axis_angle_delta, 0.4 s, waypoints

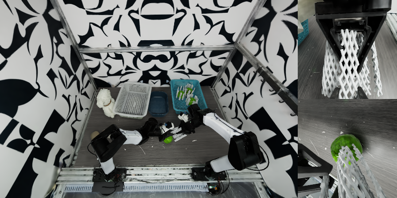R 226 -136 112, -9 58 -81, 4 -81 -58, 20. L 225 -90 110, 12 -93 -35, -99 -13 1, 19. Camera -127 63 907, 63 0 -78, -1 -100 0

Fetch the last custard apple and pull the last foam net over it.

right position: 0.1 -0.7 1.5; rotation: -0.32 0.94 0.10 0.5; gripper: 2.0
left position: 0.2 0.1 0.0; rotation: 0.00 0.00 1.00 0.5; gripper: 1.6
